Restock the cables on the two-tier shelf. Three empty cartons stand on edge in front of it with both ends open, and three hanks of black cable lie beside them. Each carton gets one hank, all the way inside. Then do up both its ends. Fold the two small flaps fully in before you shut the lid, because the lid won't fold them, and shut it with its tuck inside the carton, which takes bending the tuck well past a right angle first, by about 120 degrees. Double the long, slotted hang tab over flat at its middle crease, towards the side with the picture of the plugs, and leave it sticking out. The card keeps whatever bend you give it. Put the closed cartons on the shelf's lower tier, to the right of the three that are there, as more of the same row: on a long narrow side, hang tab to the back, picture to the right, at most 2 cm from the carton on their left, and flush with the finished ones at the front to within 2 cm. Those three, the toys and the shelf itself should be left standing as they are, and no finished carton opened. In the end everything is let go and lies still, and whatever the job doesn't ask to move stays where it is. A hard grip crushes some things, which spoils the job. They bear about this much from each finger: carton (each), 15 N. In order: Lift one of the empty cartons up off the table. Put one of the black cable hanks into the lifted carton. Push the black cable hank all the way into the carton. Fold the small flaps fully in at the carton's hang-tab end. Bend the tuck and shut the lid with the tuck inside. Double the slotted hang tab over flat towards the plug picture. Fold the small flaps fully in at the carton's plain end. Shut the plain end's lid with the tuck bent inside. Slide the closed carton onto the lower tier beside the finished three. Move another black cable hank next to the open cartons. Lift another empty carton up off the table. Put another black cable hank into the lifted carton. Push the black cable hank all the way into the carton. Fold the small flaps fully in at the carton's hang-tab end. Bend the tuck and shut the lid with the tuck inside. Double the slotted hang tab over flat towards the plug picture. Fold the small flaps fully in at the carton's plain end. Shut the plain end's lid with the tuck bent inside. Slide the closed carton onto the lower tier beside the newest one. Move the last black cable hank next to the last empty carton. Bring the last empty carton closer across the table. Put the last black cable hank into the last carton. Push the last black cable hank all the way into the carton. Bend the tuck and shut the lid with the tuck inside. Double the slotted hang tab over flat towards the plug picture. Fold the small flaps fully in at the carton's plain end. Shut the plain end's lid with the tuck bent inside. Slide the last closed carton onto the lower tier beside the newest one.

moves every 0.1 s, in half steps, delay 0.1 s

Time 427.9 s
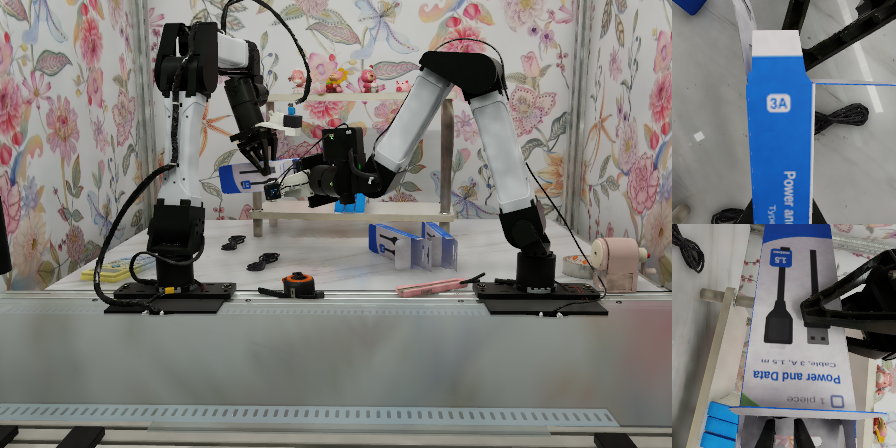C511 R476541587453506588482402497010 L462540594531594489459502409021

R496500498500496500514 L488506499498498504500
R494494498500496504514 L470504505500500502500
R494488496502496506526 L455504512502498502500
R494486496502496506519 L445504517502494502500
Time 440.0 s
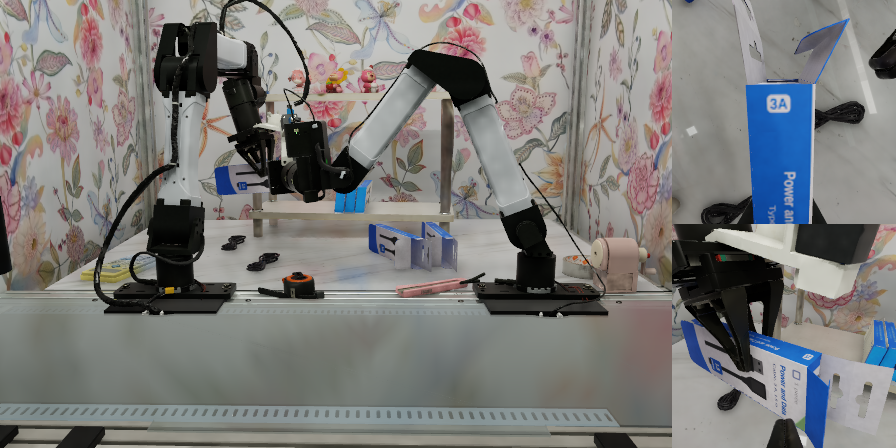C511 R469536578473504596596493527000 L460540594530595488463500407021

R509512520498500496500
R505512522498496498500
R509510514498484498500
R512508507498472500500
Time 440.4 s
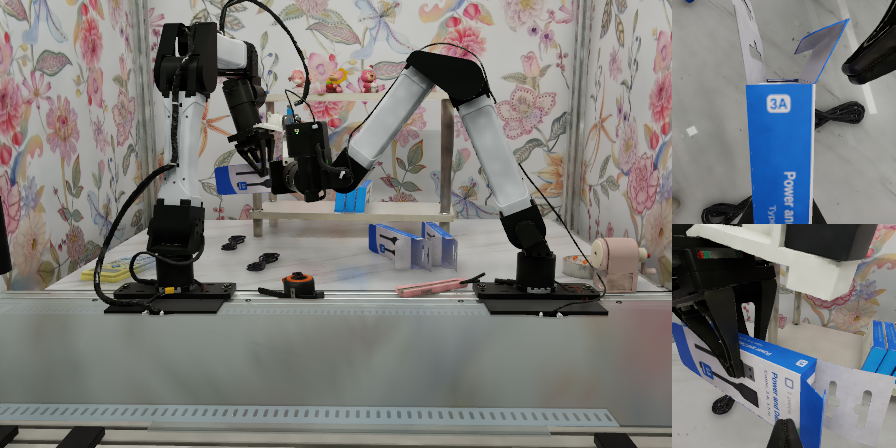C511 R470536582472504596596494528000 L460540594530595488463500407021

R520508505496466498500
R522490505498466502500
R518478507500474504500
R518480509500484504500
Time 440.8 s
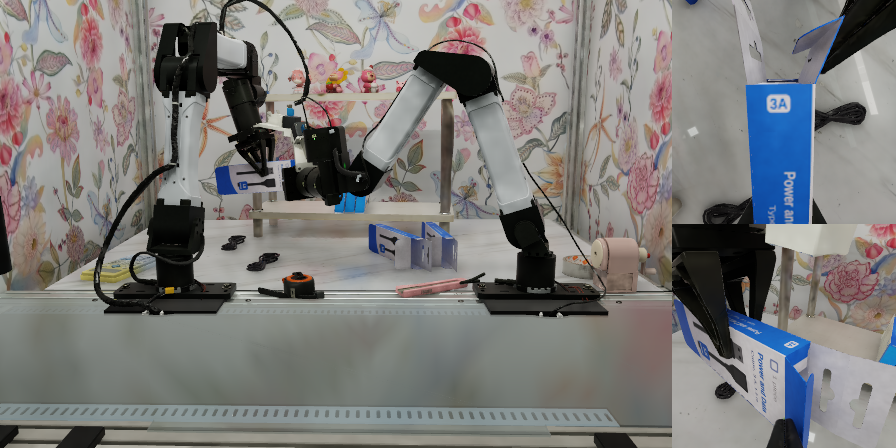C511 R473540583458507590590492543000 L461540595531594489463501407021

R516486507500494502500 L496502496
R516488503 L496502494
R516488501 L494502494
R518488501 L494502494
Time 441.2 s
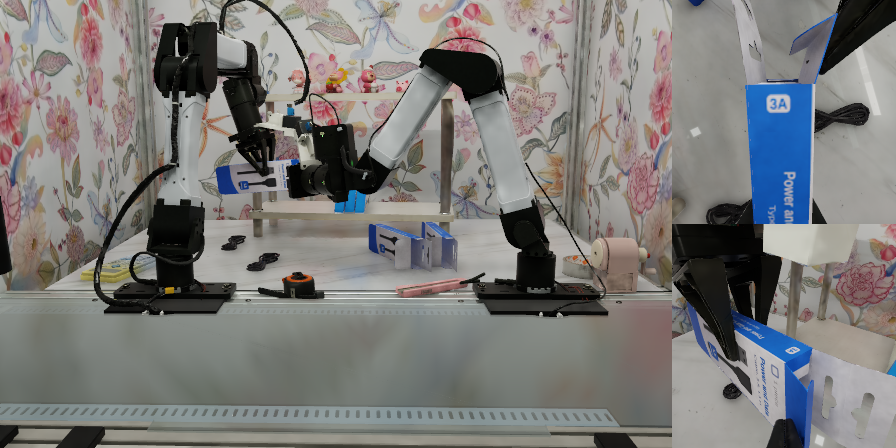C511 R473539584454508589588493546000 L461540595531594489463502407021

R518488501 L496502494
R518488501 L496502494
R516490503 L496502494
R514494505 L496502496
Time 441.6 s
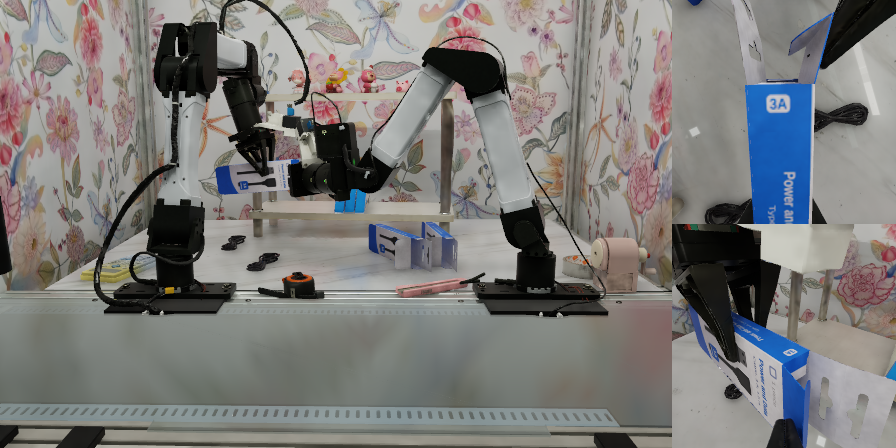C511 R474538583453507588588494547000 L461540595531595489463501407021

R510500506 L496502496
R508502504 L498502496
R504504502
R502504500
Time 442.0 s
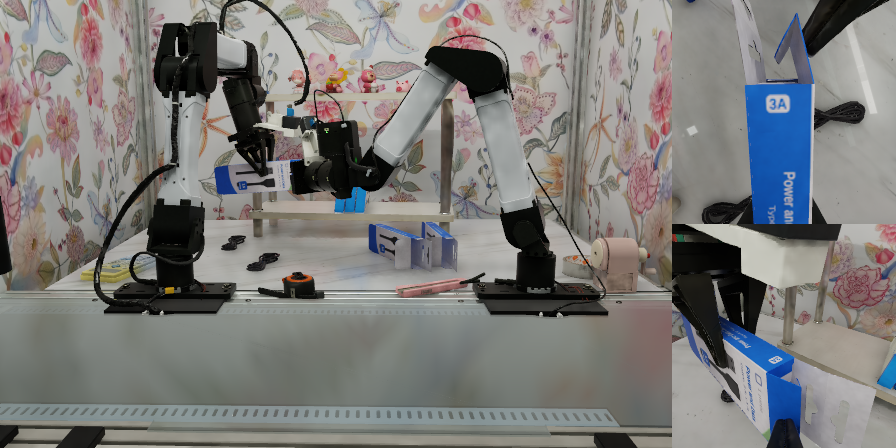C511 R475537584455507589589494545000 L460540594530595488463500407021

hold
hold
hold
hold
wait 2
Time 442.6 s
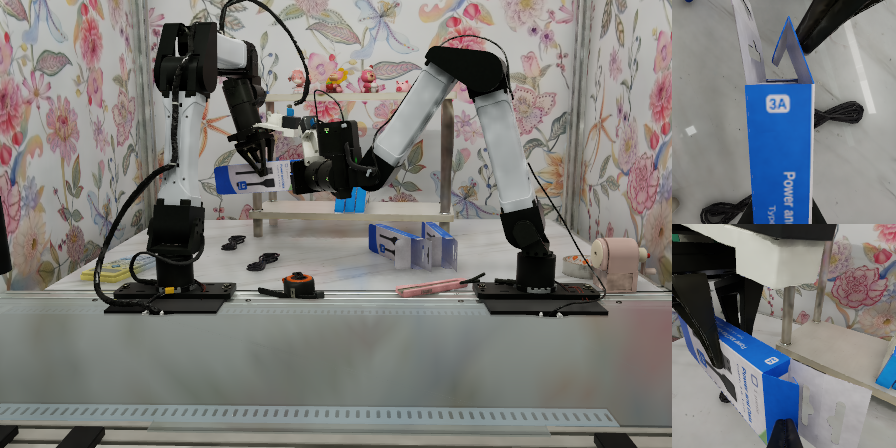C511 R475537584455507589589494545000 L460540594530595488463500407021

hold
hold
hold
R498504498
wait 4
R494502504500498498500
R493504512498496498500
R487502517
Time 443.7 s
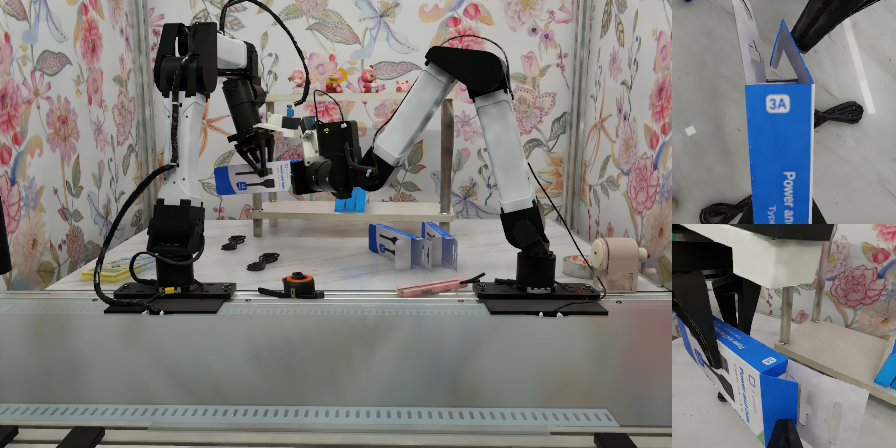C511 R476538584456507589589493545000 L460540594530595488463500407021

R481500519
R475498517
R469500513
R470502509
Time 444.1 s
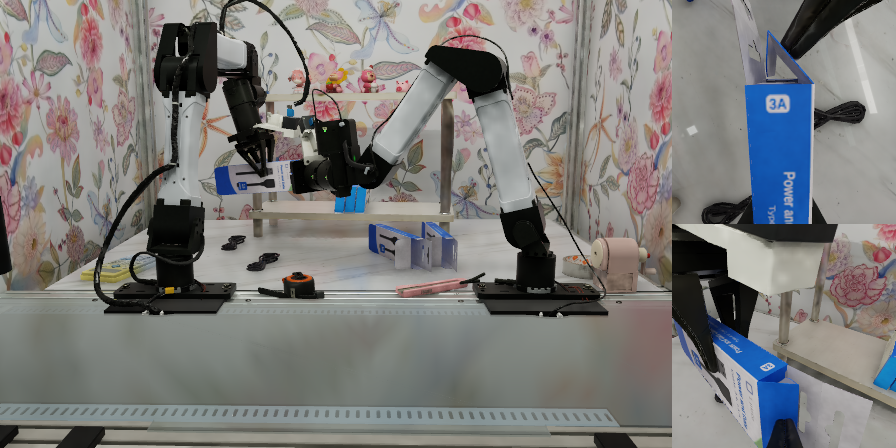C511 R475537587456508590589493544000 L460540595530595489463500407021

R474504505
R476502503
R478504503
R478502503
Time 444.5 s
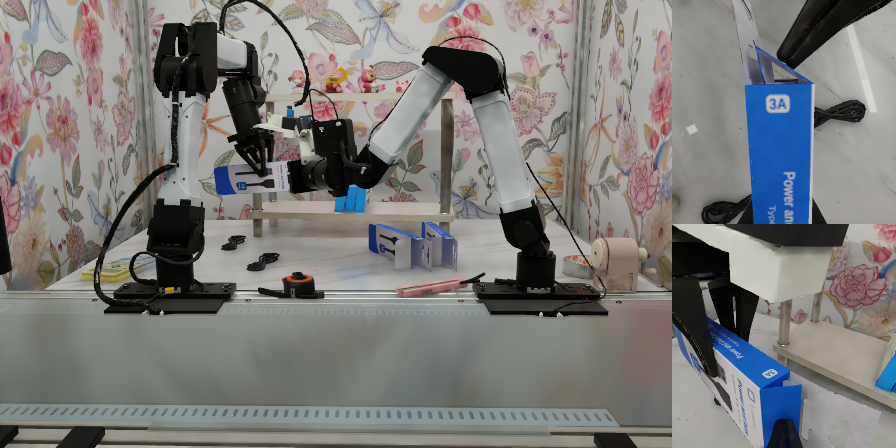C511 R474538587457508590590492544000 L460540595529595489463500407021

R478502503
R478502501
R482502501
R486502499
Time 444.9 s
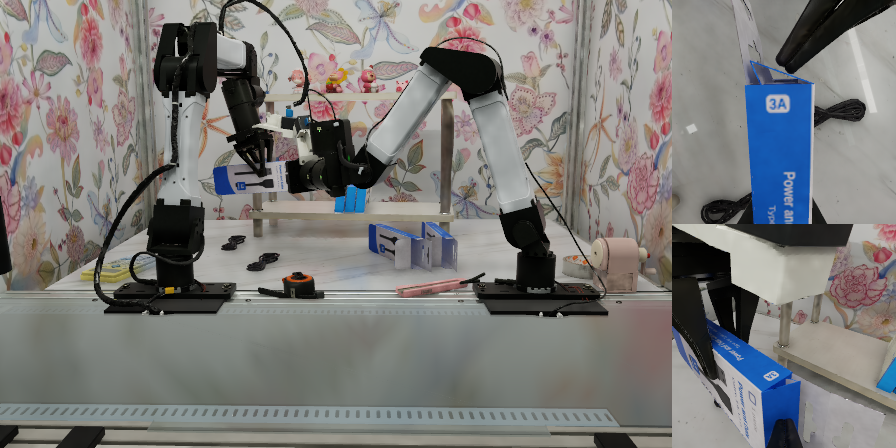C511 R473538588457508590590492543000 L459540595529595489464500407021

R490502496
R490502496
R494502496
R494502496
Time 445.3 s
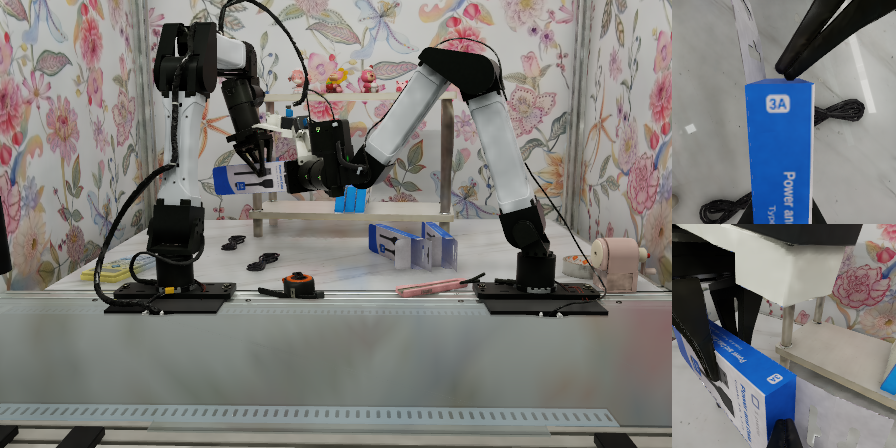C511 R472538588456508590589493544000 L459540595529595489464500407021

R494502496
R494502496
R496502498
hold
L504498500
L504498500
L504498500
L504498500
L504498500
L504498500
L504498500
R516496489 L504498500
R531494479500498502500 L504498500
R553494474500492502500 L504498500
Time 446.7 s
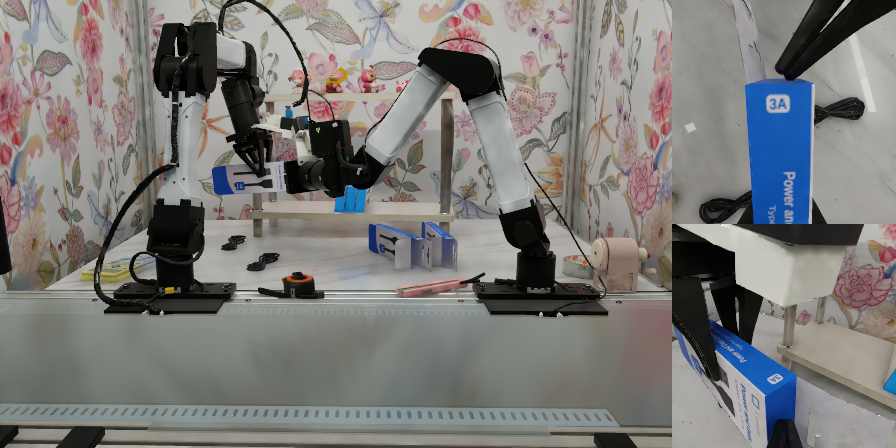C511 R473539587455508589588493546000 L459540595529595488464500407021

R569486475500488502500
R575468485502488508500 L492502506502500506500
R572456497505488512500 L484506509504500510500
R571460519505492512500 L482506511504498510500
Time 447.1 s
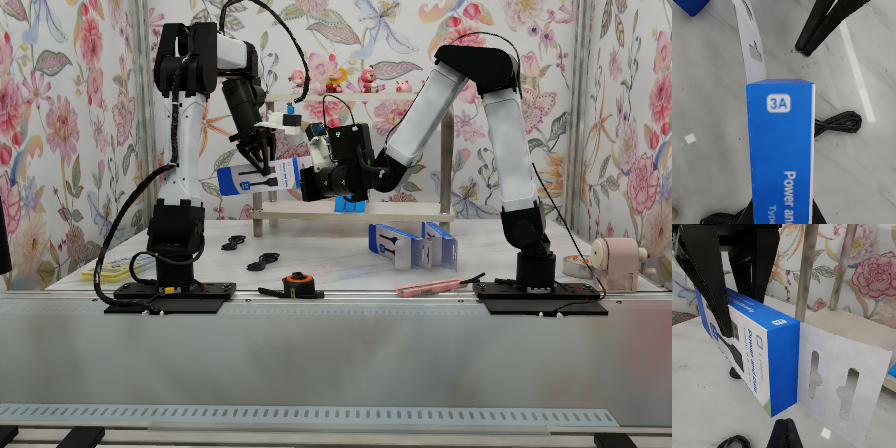C511 R480541582444512582582493557000 L462540593534593486463500407021

R566468533504496508500 L482506511504498510500
R550474546506504506500 L486504509504500508500
R536476550506508504500 L490504508504500506500
R520478537508512504500 L494502506
